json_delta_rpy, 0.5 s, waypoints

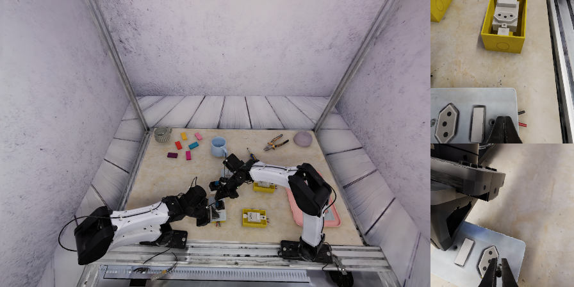R 176 82 83, -36 62 -70, 87 48 -3, 4. L 99 80 62, 10 -72 -69, -99 -14 0, 0. Camera -186 57 890, 65 6 -76, 9 -100 0

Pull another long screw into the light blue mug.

{"right": {"position": {"x": 7.0, "y": -3.4, "z": 16.6}, "rotation": {"roll": -0.6, "pitch": 0.8, "yaw": -1.7}, "grip": 0.00}, "left": {"position": {"x": -1.1, "y": 2.6, "z": -3.7}, "rotation": {"roll": 1.8, "pitch": 0.4, "yaw": 0.7}}}
